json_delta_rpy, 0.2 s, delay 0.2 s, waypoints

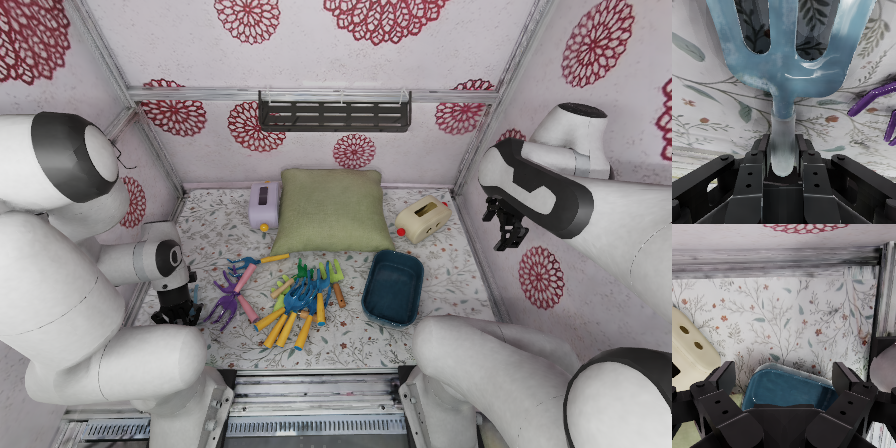R 297 -441 302, 0 1 -100, -100 4 0, 85. L 153 384 28, -61 -8 -79, 21 -97 -6, 21. Camera -129 -35 868, 63 -2 -78, -2 -100 1

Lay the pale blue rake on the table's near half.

{"right": {"position": {"x": -0.6, "y": 0.2, "z": -0.9}}, "left": {"position": {"x": 7.6, "y": -5.1, "z": 1.0}, "rotation": {"roll": -2.4, "pitch": -0.5, "yaw": -0.1}, "grip": 0.40}}
